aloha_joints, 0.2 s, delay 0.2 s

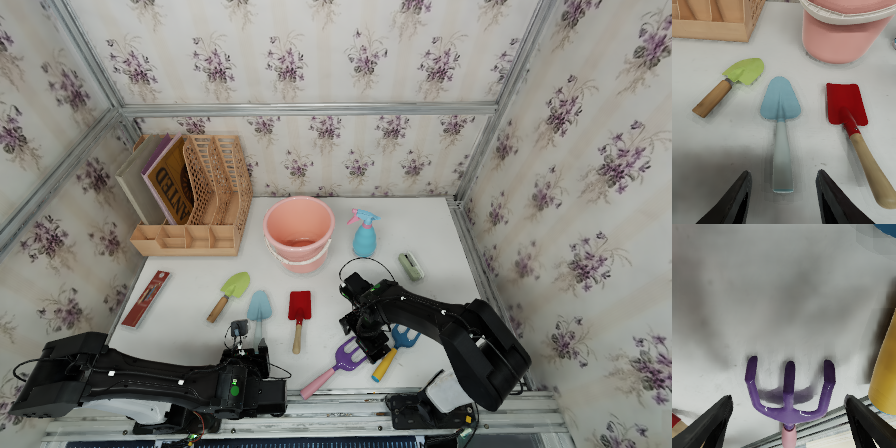R joints 38 86 44 -48 -13 92, 155 -133 36, -12 18 -98, -80 -59 -1, 87. L joints -88 76 34 -51 -55 -95, 143 141 94, 82 6 -57, 8 -100 1, 51. Camera -128 -61 875, 65 -2 -76, -2 -100 1
[-1.538, 1.330, 0.593, -0.893, -0.957, -1.660, 0.57, 0.658, 1.506, 0.772, -0.831, -0.228, 1.599, 0.97]

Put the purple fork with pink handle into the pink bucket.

[-1.561, 1.273, 0.678, -1.073, -0.955, -1.702, 0.58, 0.663, 1.541, 0.755, -0.791, -0.229, 1.582, 0.98]
